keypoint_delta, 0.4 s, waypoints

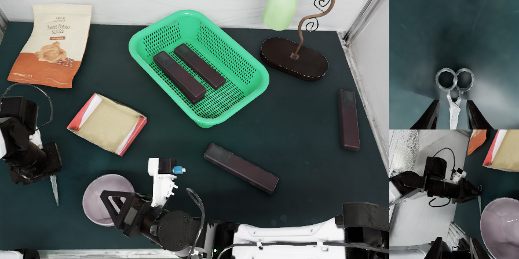R -128 564 147, -85 19 49, 33 92 21, 33. L -327 708 244, -3 100 6, 92 1 40, 36. Camera 728, 4 88 47, 100 -5 0

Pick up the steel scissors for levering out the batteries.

R500500500502504501499496499 L500513504496500497504500502
